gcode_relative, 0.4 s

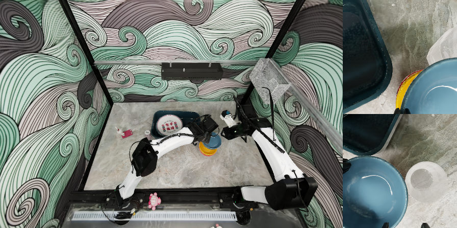R 299 -248 211, 38 24 -89, 40 -91 -7, 31. L 319 -135 154, 48 -30 -82, -45 -89 6, 5. Camera -125 53 884, 65 0 -76, 0 -100 0

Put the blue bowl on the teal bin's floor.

T1 G91 G1 X9.0 Y3.3 Z-30.6 A1.6 B-1.9 C0.0 S30.8
T2 G91 G1 X-0.1 Y-0.4 Z-0.4 A-0.3 B0.0 C0.4 S0.0
